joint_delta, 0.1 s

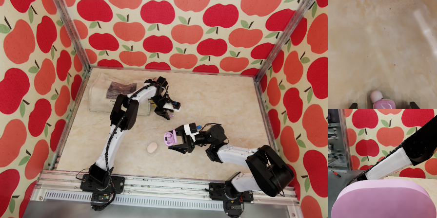R joints 39 79 22 70 -62 12, 141 0 231, -19 98 11, 98 19 -1, 58. L joints -26 143 119 -63 36 85, 397 3 15, -22 -54 -81, -93 37 1, 49. Camera -182 24 974, 54 1 -84, 6 -100 2

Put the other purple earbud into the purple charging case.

R500500500500500500487 L500500495502499497498
